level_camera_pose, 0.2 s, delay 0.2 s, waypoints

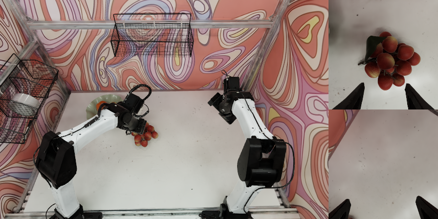R 262 704 555, 1 88 48, 68 34 -64, 95. L -140 757 496, 11 92 36, 96 0 -28, 61. Camera 883, -1 78 63, 100 1 0
R565676389501588548568534436095 L465689374511592536596500472061

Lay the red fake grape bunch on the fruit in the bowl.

R565676389501588548568535435094 L468696380511592538596500473062
